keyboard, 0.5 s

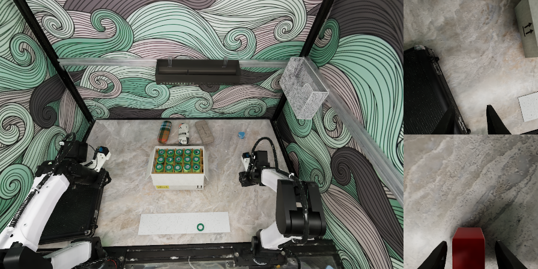R 236 843 441, -10 91 41, 97 0 24, 55. L -373 704 357, 9 93 35, 97 -1 -23, 34. Camera 865, 2 76 65, 100 -2 0

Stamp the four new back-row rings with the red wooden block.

R> a1 r1
